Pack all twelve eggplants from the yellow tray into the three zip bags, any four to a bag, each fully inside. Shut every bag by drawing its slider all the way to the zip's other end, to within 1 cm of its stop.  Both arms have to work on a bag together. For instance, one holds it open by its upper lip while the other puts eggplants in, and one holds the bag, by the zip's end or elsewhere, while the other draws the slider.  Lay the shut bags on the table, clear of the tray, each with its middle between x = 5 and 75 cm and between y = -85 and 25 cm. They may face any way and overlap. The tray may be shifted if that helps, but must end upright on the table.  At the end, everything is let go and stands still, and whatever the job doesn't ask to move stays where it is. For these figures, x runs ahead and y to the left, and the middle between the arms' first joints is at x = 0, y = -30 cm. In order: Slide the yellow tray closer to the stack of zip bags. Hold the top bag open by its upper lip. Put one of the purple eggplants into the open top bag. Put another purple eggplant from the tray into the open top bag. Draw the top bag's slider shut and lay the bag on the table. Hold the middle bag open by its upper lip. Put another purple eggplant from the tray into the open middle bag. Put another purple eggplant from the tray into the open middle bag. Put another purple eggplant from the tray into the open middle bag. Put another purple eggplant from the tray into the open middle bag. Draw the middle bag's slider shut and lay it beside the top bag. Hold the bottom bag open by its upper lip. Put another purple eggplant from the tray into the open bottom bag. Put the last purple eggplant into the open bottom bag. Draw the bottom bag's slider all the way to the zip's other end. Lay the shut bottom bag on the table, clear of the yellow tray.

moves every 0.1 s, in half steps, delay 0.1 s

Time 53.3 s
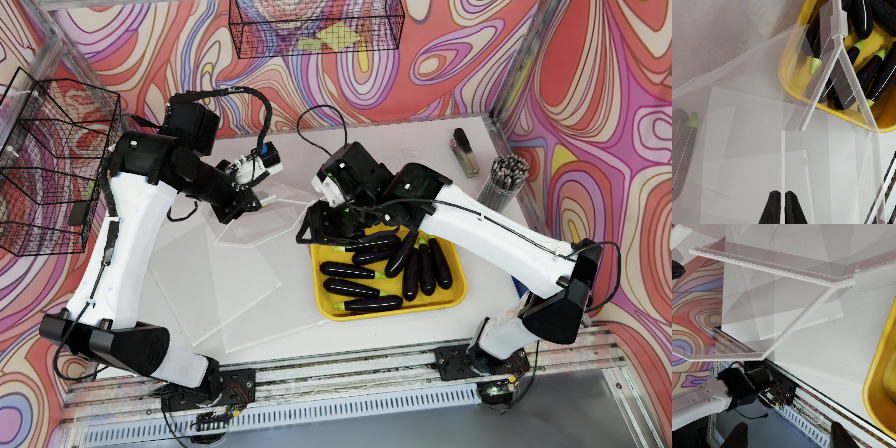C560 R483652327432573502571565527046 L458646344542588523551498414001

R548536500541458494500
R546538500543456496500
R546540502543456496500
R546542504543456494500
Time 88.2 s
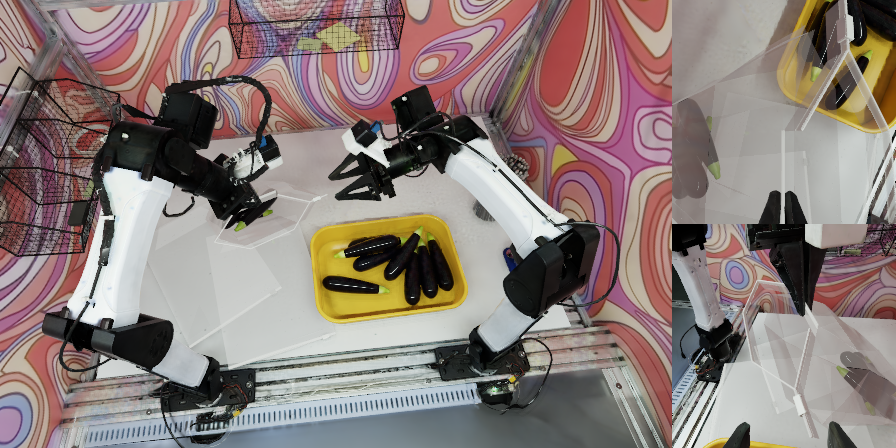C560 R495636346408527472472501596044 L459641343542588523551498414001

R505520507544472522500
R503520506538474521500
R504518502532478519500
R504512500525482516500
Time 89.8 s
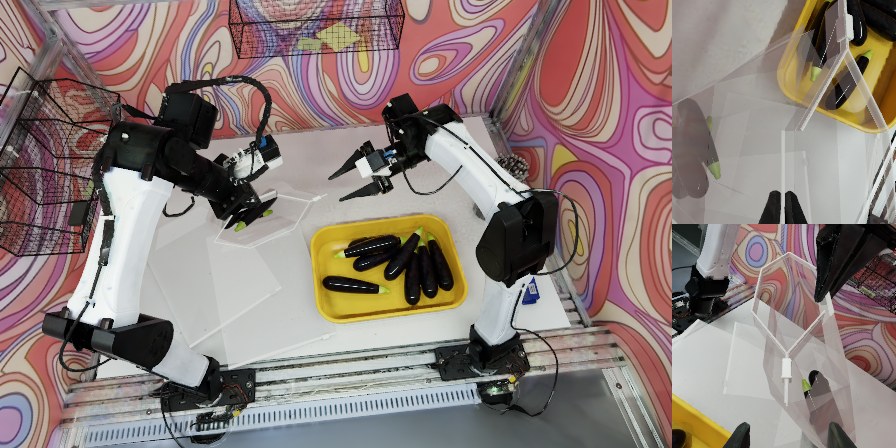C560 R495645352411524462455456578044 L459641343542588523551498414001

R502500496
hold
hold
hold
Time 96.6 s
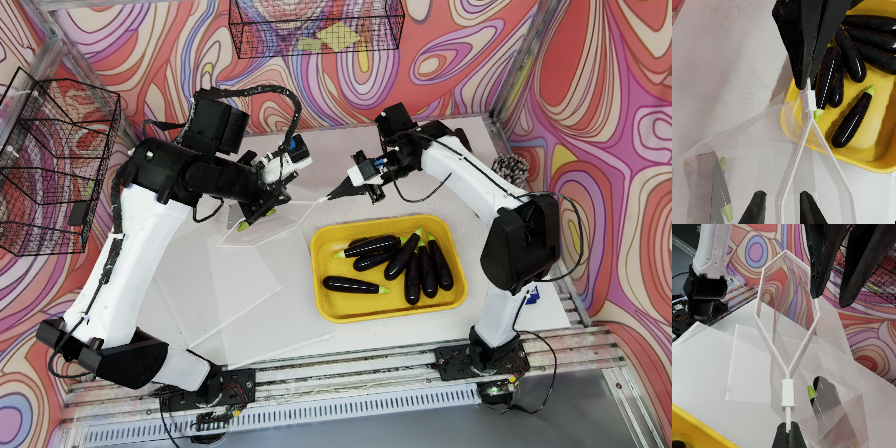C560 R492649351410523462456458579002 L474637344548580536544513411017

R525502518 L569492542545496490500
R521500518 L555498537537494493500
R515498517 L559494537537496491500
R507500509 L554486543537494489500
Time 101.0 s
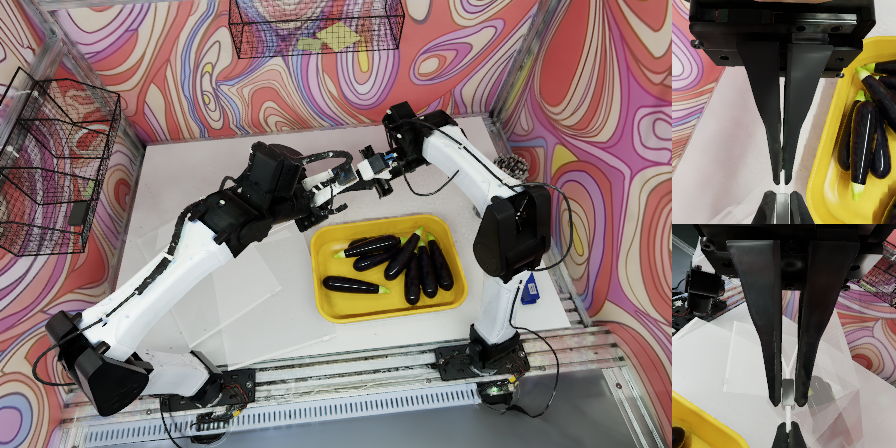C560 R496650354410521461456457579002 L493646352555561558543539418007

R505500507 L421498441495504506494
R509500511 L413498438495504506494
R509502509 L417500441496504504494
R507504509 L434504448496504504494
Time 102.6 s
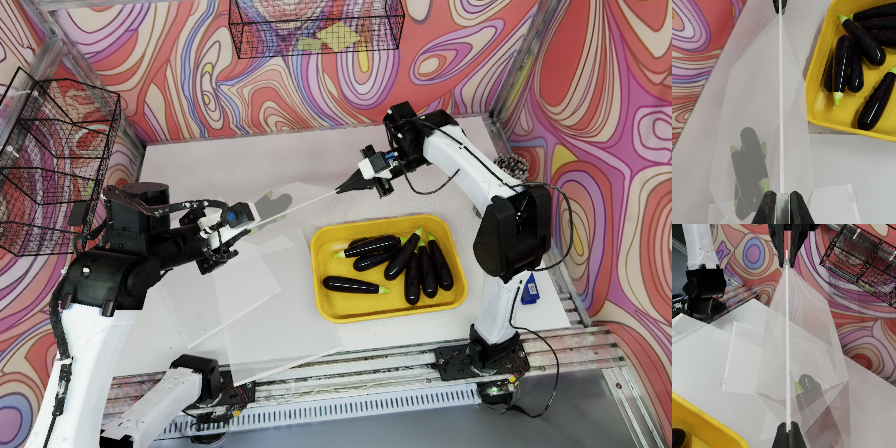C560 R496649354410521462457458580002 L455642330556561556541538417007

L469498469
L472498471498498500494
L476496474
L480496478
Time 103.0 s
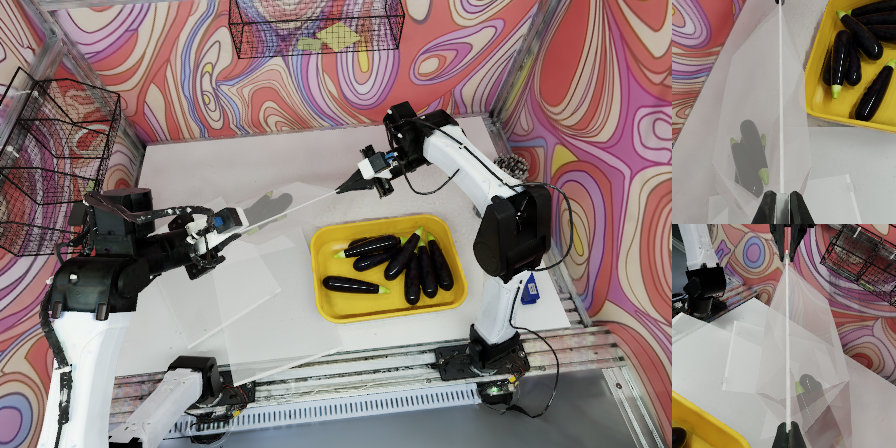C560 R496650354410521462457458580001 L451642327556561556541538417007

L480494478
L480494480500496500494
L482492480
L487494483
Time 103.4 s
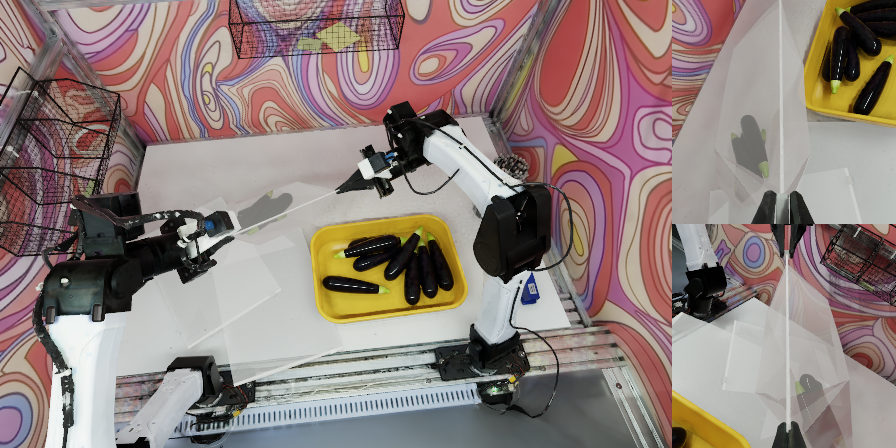C560 R496650354410521462456458580001 L448641326556561556541538417007

L489494487
L491494487
L493494487
R504500502 L493494489
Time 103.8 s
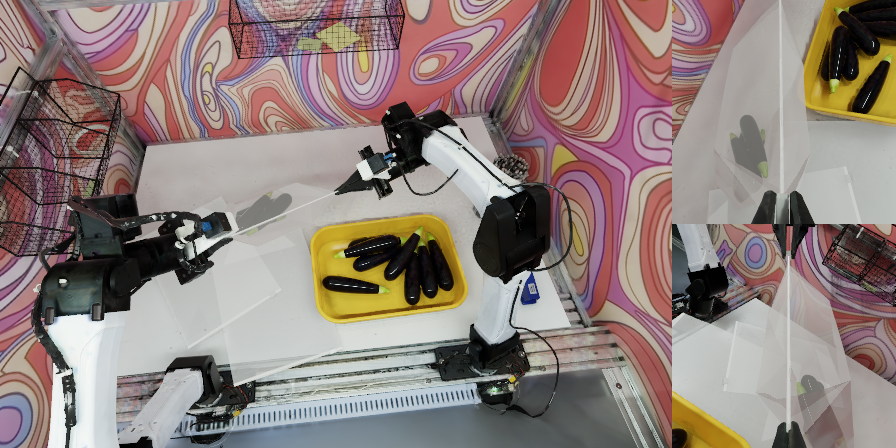C560 R496650353410521461456458579001 L447642325557561556541538417007

R504500502 L493494489
R504500502 L493494489
R504500502 L493494489
R504500504 L493494489500494502519
R504500504 L493494489500494502519
R504500502 L495492490500496502514
L501492494
R498496496494500499499 L504494498
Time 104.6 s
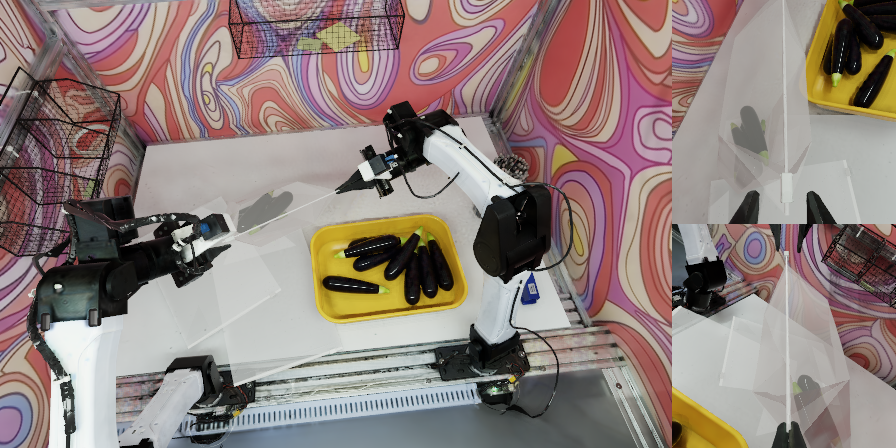C560 R496650354410522462456455578002 L446641324554562557543538418024

R498496496494500499499 L504498500
R498496496494500499499 L503492492
R498496496494500499499 L501486486498506498500
R498500502507502507499 L497480486500504498500
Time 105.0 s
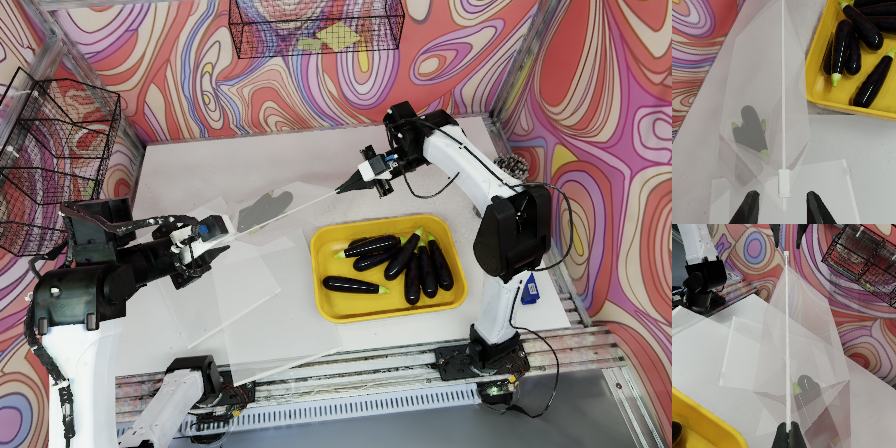C560 R496650354410522462456455578002 L445640323553562558544538419024

R497502506521502512499 L497476488
R498504504535502517499 L498484496500502500500
R500496502546502522499 L502486504500502502500
R502494496554502525499 L507492515502500504500
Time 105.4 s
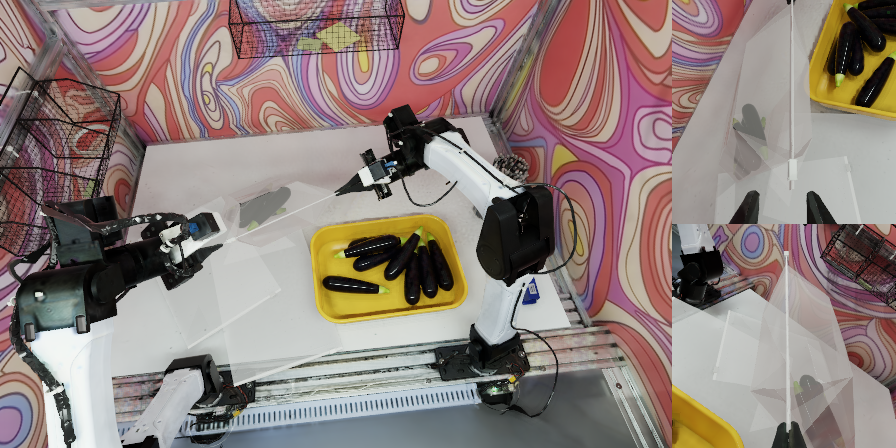C560 R496653355409522465459449575002 L444636322552561559545539420024

R502494496558502527499 L508494523503496506500
R502496496558502527499 L512498529503494506500
R502498496560502527499 L513496537505492507500
R502498496560502527499 L517502540507490507500
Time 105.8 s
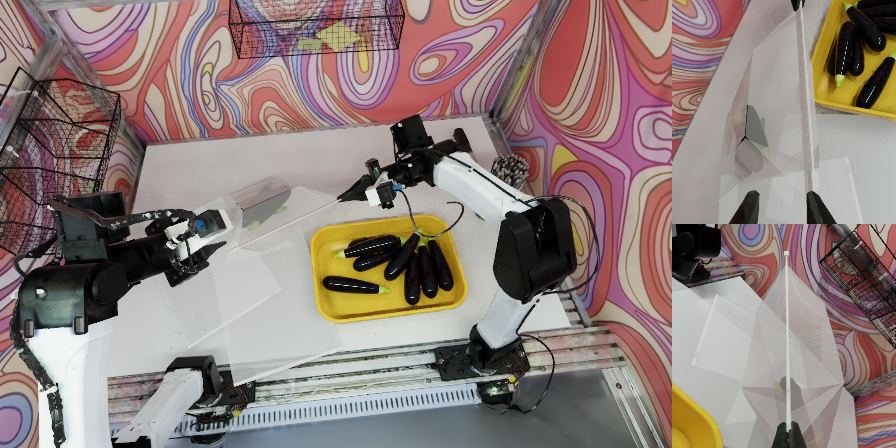C560 R497656353407520470465430562002 L446635323551563559544540420024

R505498494562502528499 L522506542507490509500
R504494496562504528499 L527514540507490509500
R505494494562504528499 L531520541505488508500
R505488494562504528499 L533526539505488508500
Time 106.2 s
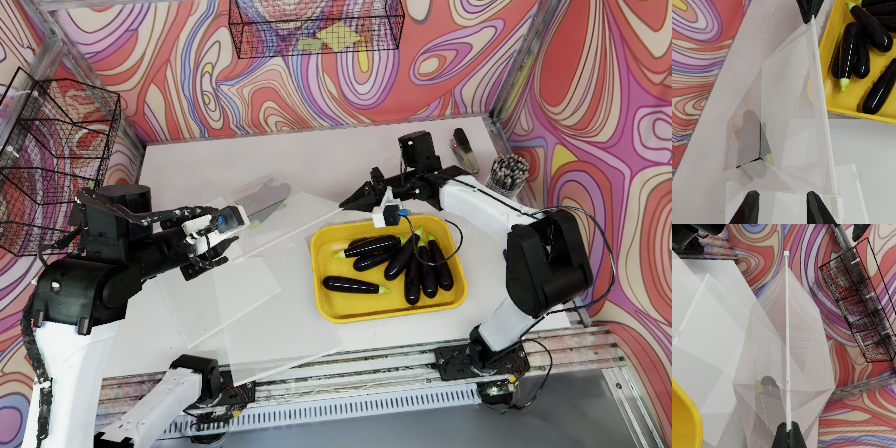C560 R498660351404516475474414544002 L451636326549563560541544420024

R504482496560504527499 L535526537505488507500
R504466498558506527499 L535526531507488507500
R504452500554508527499 L536526525507488507500
R501440508548514524499 L538526521507488507500
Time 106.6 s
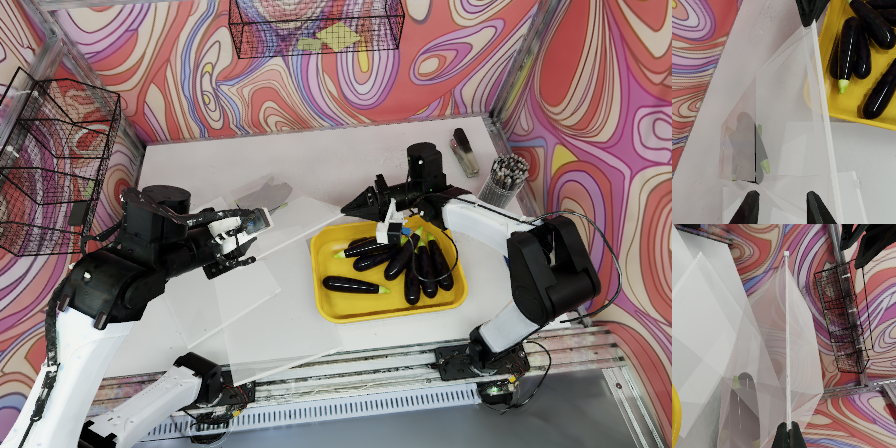C560 R498661350403510479484404525002 L458641328546566560539545420024

R501434512542522522499 L538526519507488507500
R498436520537534515499 L537526511508488505500
R496442524531546513499 L536526505508488505500
R493454530525554508499 L536528501508488505500
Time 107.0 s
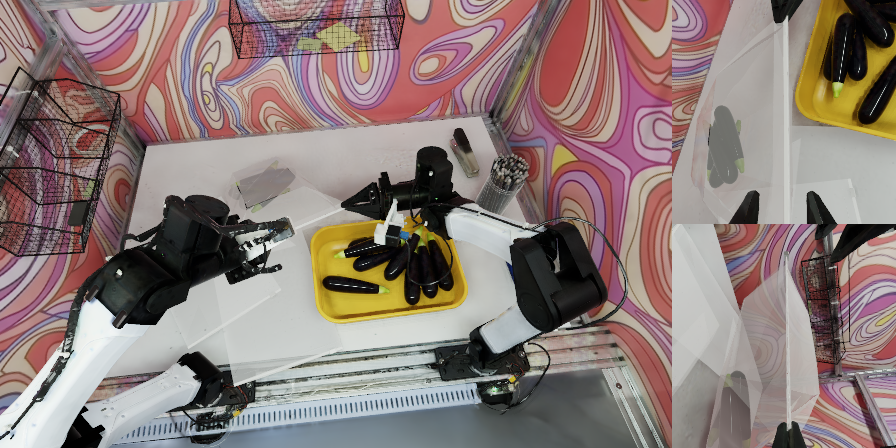C560 R499657352401507490491402516002 L465646327542568560537548420024

R487466529521558508499 L536528499508488505500
R487474533519560508499 L535532495508488505500
R493476538519564508499 L533534491508488505500
R496472542521566508499 L529534485508488503500
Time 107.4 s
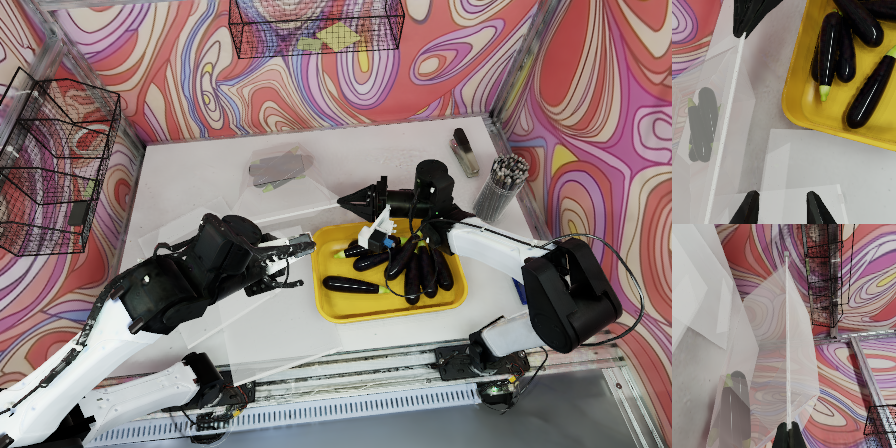C560 R496658354401510514493402517002 L472651323540569561535550421024

R500464544523566508499 L530534483508488503500
R502458544523566510499 L526534480508488503500
R506454545523566512499 L522534478508488503500
R508452545523566512499 L518536475506488503500
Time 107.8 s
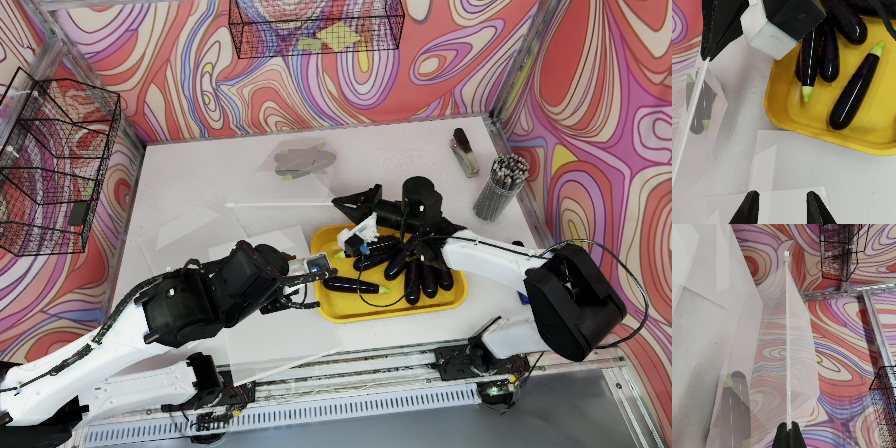C560 R494663358409515539492402519002 L477656317538569562533552421024

R510454545523568512499 L514536473506488505500
R512456547521568512499 L511538471506488505500
R512460549521568512499 L507542466505488507500
R509462553519568512499 L499546466505488508500
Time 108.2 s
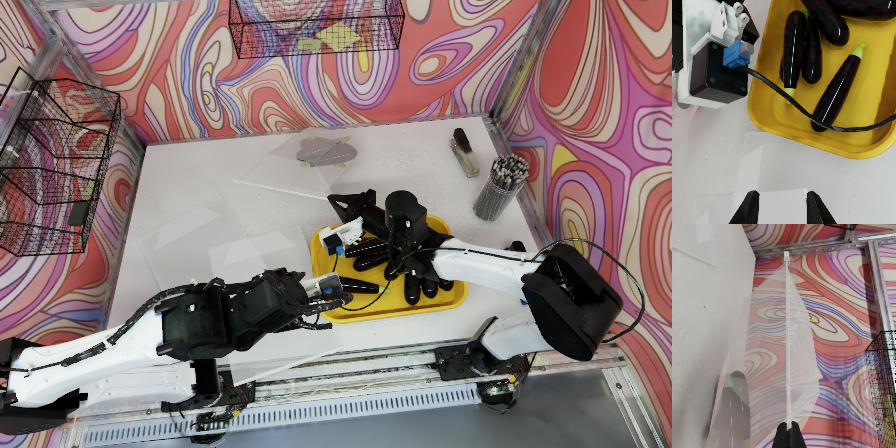C560 R492664361423515562494402517002 L481660310537569563533553422024

R507458557517568512499 L493546465507488509500
R507458559517568512499 L489546465507488509500
R507460559515568511499 L487546465507488509500
R505462559515566511499 L485544467507488509500
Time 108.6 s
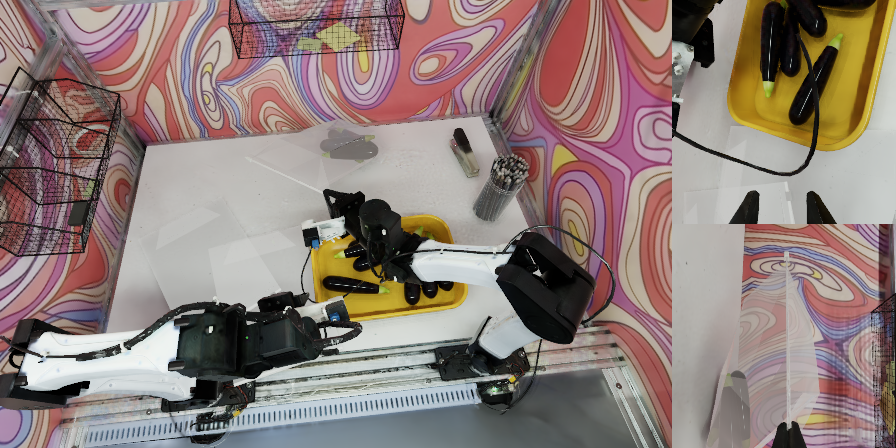C560 R489666367443516580495401516002 L482666302534570563531555422024

R505462557515564511499 L479544468507488509500
R503462560515564509499 L475544470507490509500
R500462564515562507499 L475542470509490509500
R496464572516562505499 L472542471509490509500
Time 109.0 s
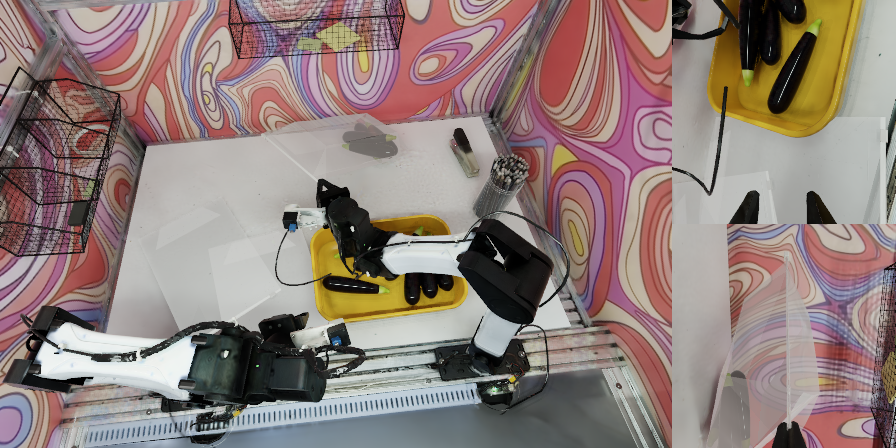C560 R486667376467514593497401514002 L481672295532571563530555422024

R493468578514560505499 L470542471509492509500
R501472552512544505499 L473530488509492507500
R503474552510538505499 L473526492512492505500
R505474561510536503499 L475524492512492505500
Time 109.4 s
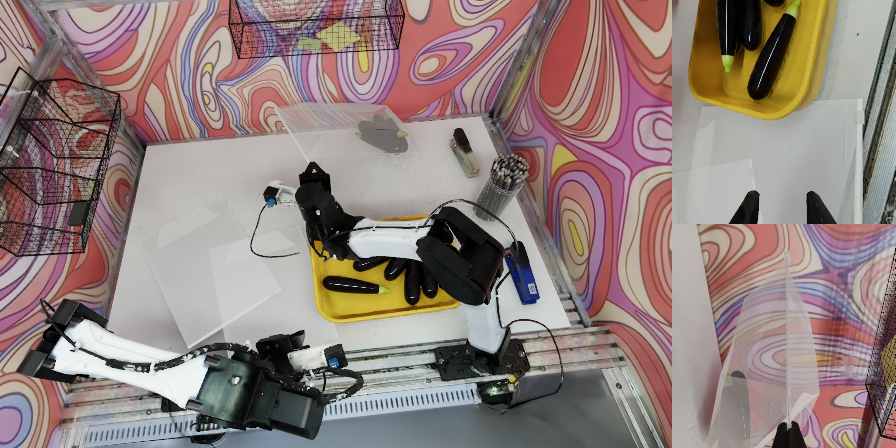C560 R482666387489511599498401511002 L479677288530572563530555422024

R496470572512536505499 L475528488511494507500
R495482580512536505499 L473530486511496509500
R501492580510534505499 L469532485513496509500
R502494566510530505499 L471528489513496509500
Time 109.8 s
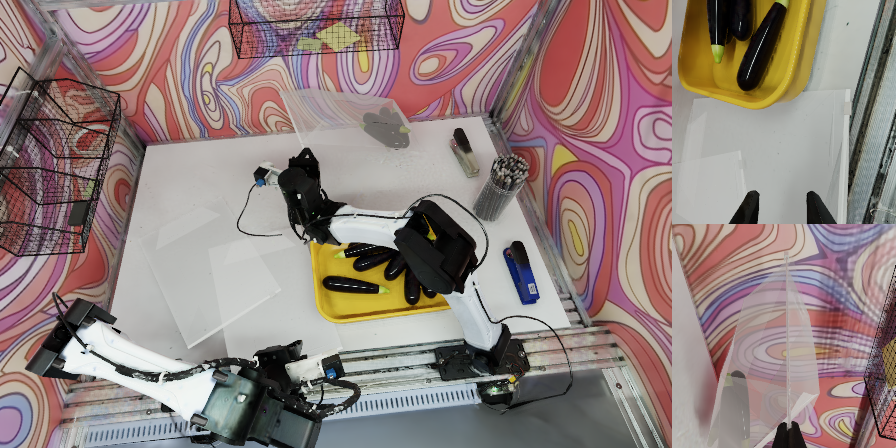C560 R478665399502508600501400508002 L478681284528572563531555423024

R504522545505522507499 L467528491513496509500
R506544525505516510499 L465528491513496507500
R505548514505512510499 L466526493513498507500
R499556506500512518499 L466526493513498509500
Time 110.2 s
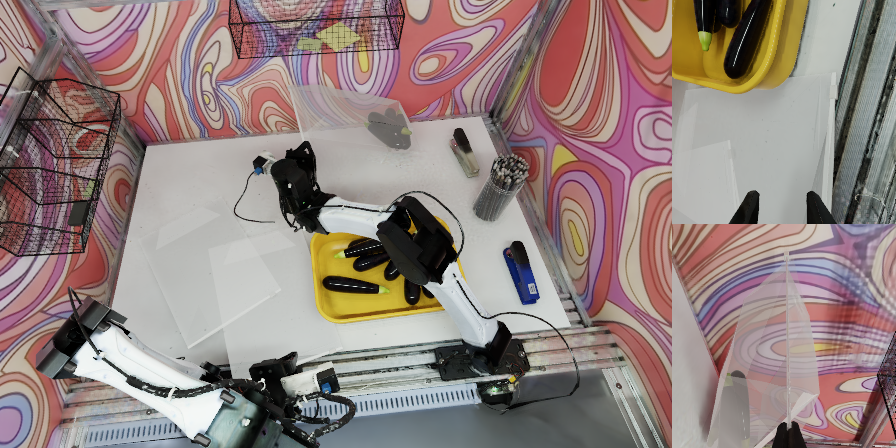C560 R477672407510509599502400508002 L475685279527572564530557423024

R496556502500510526499 L464526493511498509500
R496548500499510530499 L464526493511498511500
R492558495497510530499 L461530493511498511500
R489564493496510528499 L460530495511498511500
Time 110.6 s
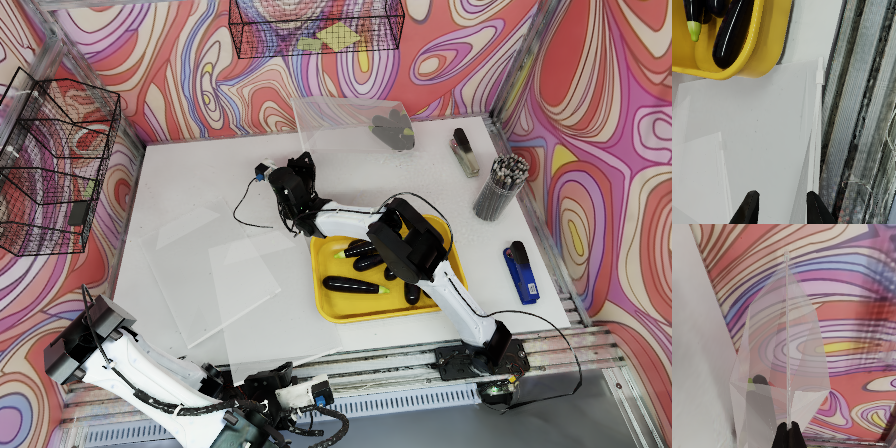C560 R476682408511513599510401512002 L472689276527572564529558424024

R487564493496508528499 L460528497513500513500
R489546491498506522499 L465518505511498511500
R489534491498506518499 L469514507513498511500
R489526493500506518499 L469514509513500511500
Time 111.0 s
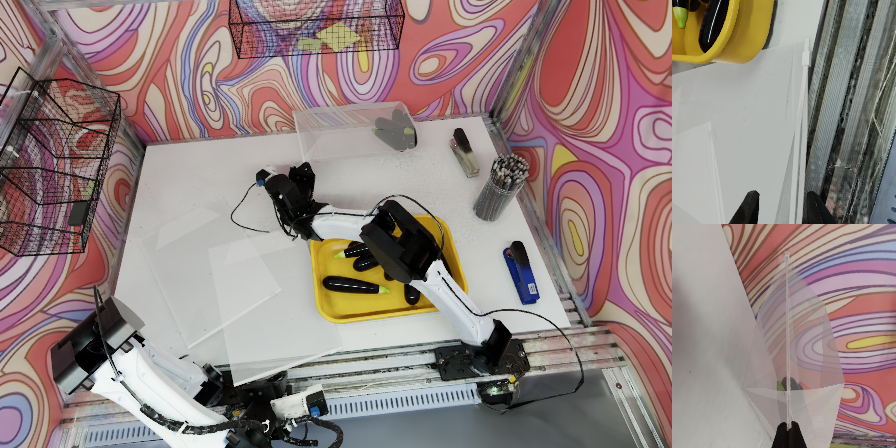C560 R475692407512519597518403517002 L470692272525572564529558424024

R486522495500504518499 L469514509515502511500
R487524493501504514499 L471512512513502511500
R487524493501502512499 L473510514513502511500
R485522493503502512499 L475508514515502511500
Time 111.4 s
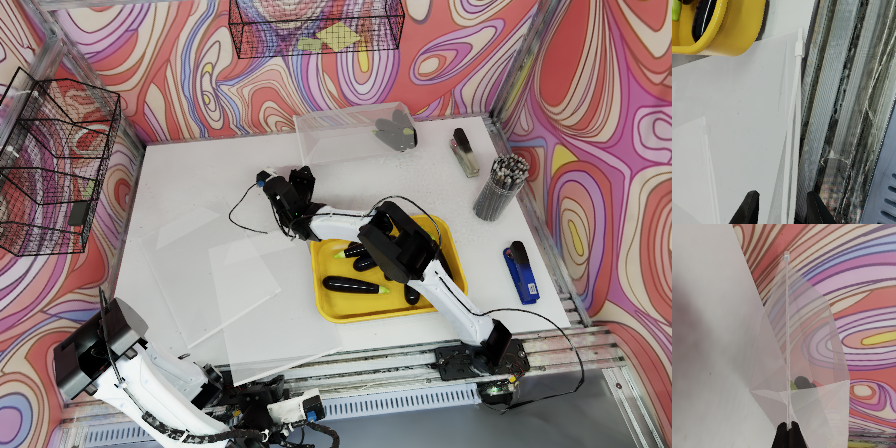C560 R475695407512522597524405519002 L468694271525572564528558424024

R485520493503502512499 L475508514515502511500
R484516495503502512499 L475508514515502511500
R486514495503502510499 L475506516515502511500
R489514493501502508499 L476504520515502511500
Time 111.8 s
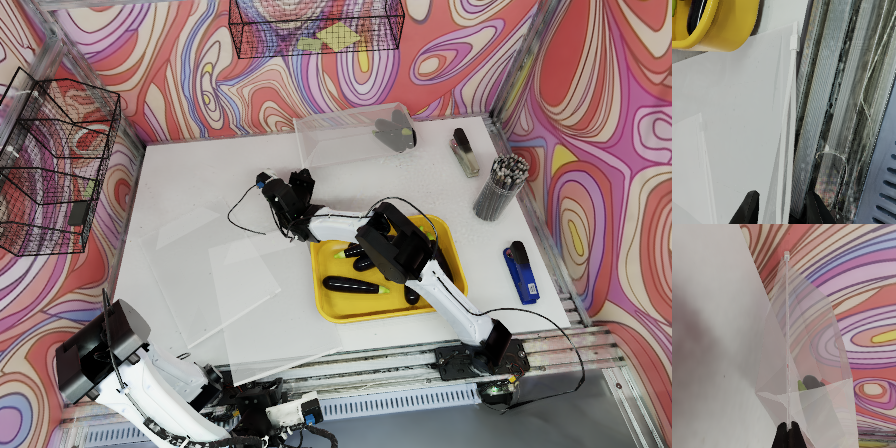C560 R474698407512523597528406519002 L467696270525573564528558424024

R489512493 L478502520515502511500
R489512493 L480500522515502509500
R491512493 L480500522515502509500
R491512491 L480500522515502509500
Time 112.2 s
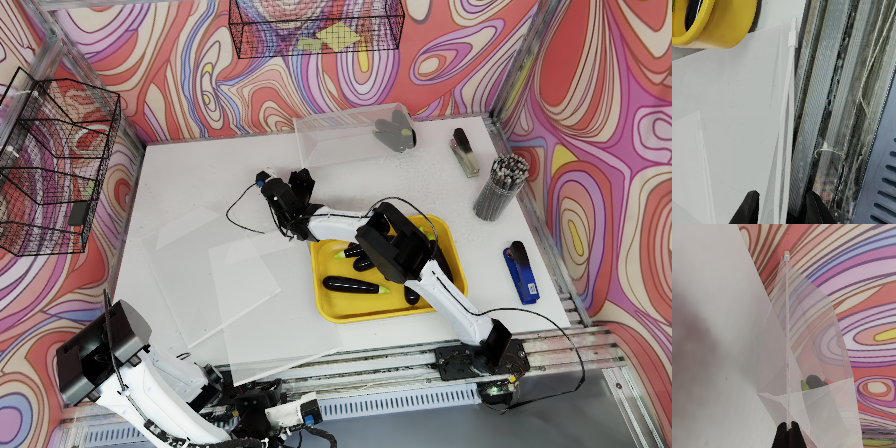C560 R474698407512524596530406519002 L466696270524572565528559424024

R491512491 L484498519513502509500
R491512493 L493494513510502505500
R494510495 L497494508506502503500
R496506498 L500496504
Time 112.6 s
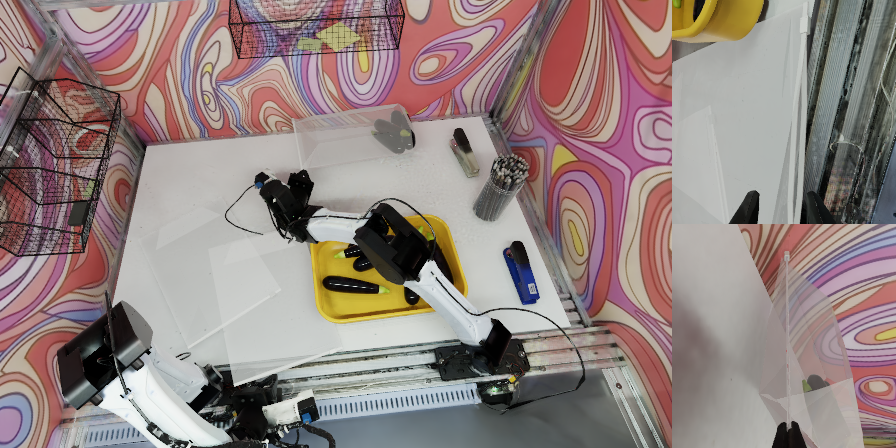C560 R473699406513523597531407518002 L464696272521570568525563427024

R500504498 L502498502
hold
R500504498
hold
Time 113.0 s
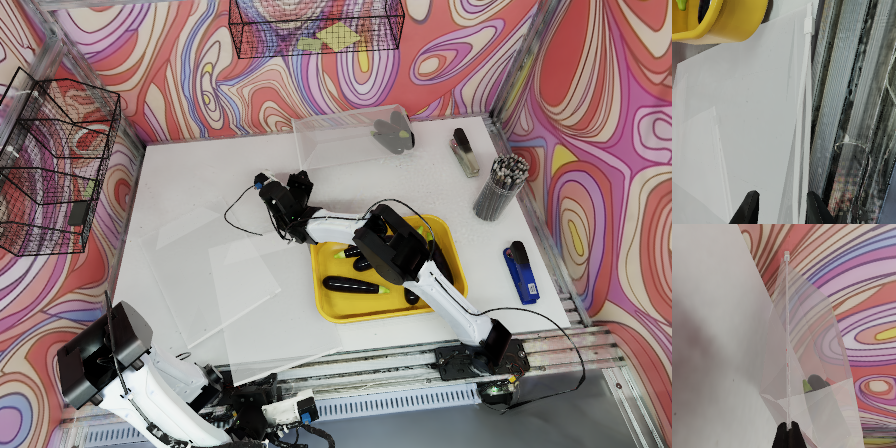C560 R472699406513523597531407518002 L464696272521569569524564427024

R500504498
hold
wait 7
R502502500500500498540 L506512499498502500500
R502502500500500498540 L512522499496504502500
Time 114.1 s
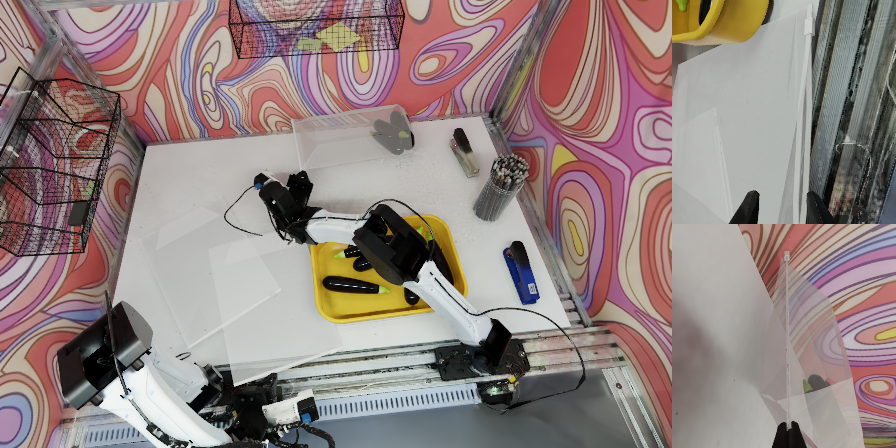C560 R472699406512523597531407518008 L464696272521569569524565428024

R502484478498500496530 L514528501496504502500
R502462458498502498506 L518530504494504501500
R498428450498500502500 L518528504494502501500
R496378451499500510500 L518528502494502501500
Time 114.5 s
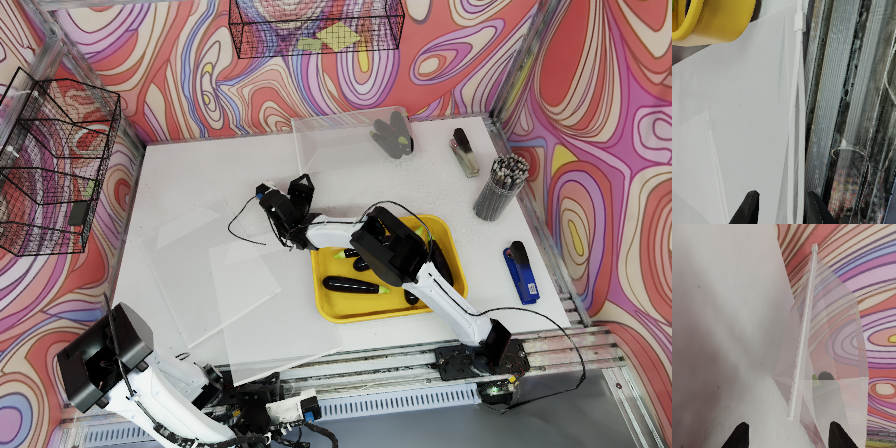C560 R473706401512528595523406524045 L465700273520570568521565427024

R500358478506504519500 L516518497
R507364493508506521500 L512514495
R520384482498502524500 L512516499496502500500
R529400462484496527500 L512522503
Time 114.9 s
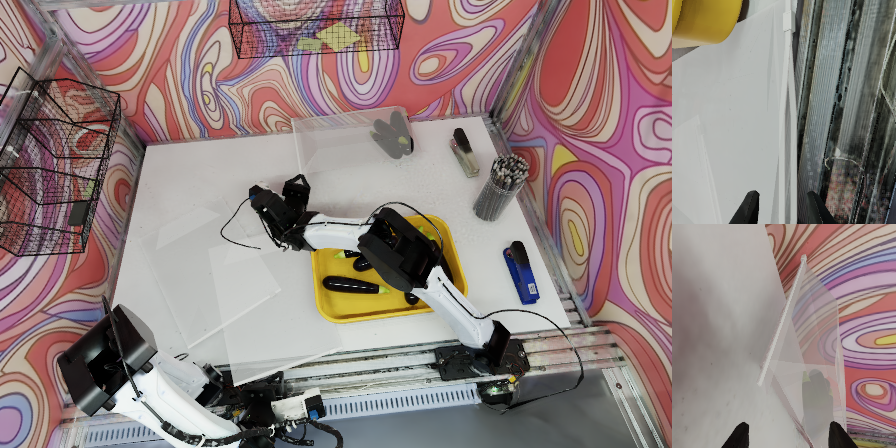C560 R471696396509530595523407527045 L466703274520572567519564426024

R539408441475490530500 L511524507
R542408429473486538500 L511522507496500500500
R531424446481490532500 L512514503
R531448446479490530500 L510510505
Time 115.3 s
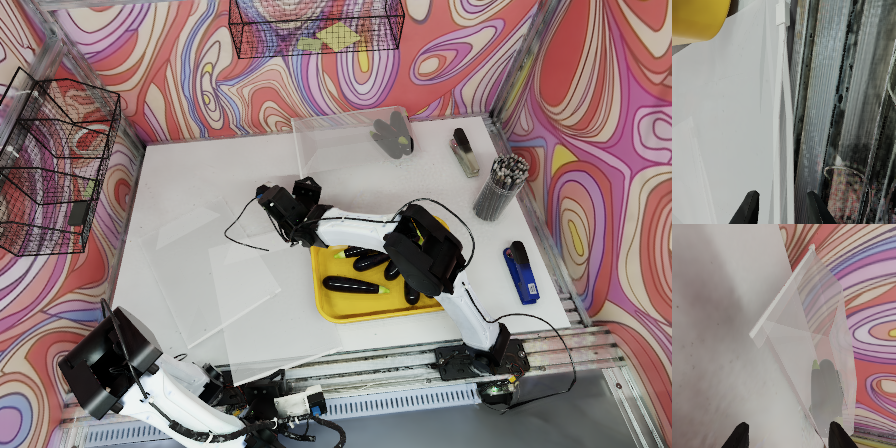C560 R478689387502544590528413541045 L466706276518572567518565426024

R533468443475488528500 L506506505
R535476447478490522500 L503504506
R535462445478490526500 L506502505
R533454445477490530500 L508502505497498494500
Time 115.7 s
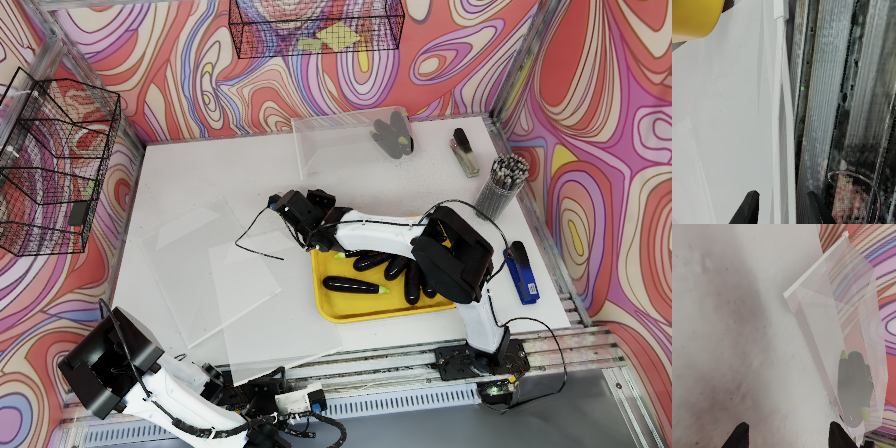C560 R484691377494557582529422556045 L465707277517572567516565426024

R534458451479490528500 L508502505497498494500
R539460449477490528500 L506502505497500494500
R541466447475490528500 L506502505497500494500
R538470453478492524500 L506500505497500494500
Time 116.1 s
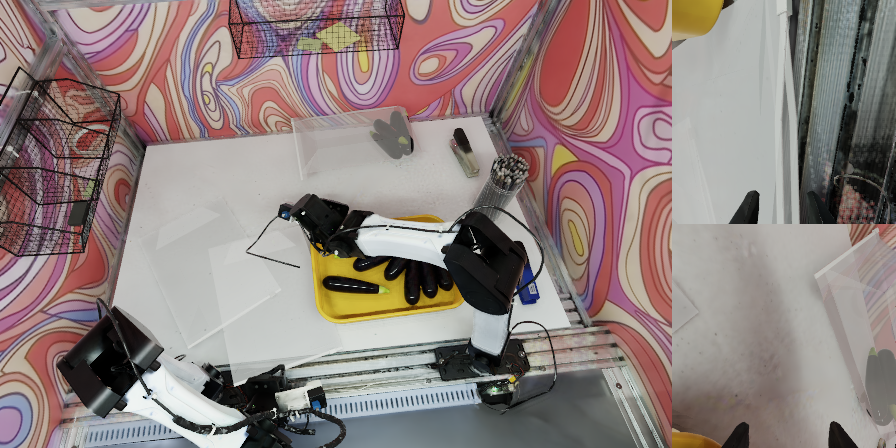C560 R489691367483567573530433568045 L465708278517572567516565426024

R542470454478492524500 L508500505497498494500
R543472450476490526500 L507502507497498494500
R540474455478492522500 L506502505497500494500
R540472451476492524500 L506502505497500492500
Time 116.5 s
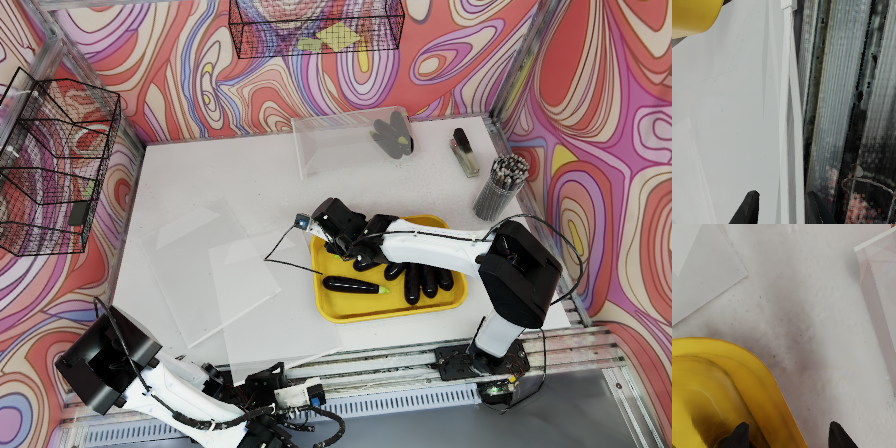C560 R497693358475575561528446579045 L464708279516572567516565426024

R541474447474490526500 L508500503497500492500
R541478449476490522500 L508500503497498492500
R541476445476490522500 L508500505497498492500
R541476441474488524500 L508502505497498494500
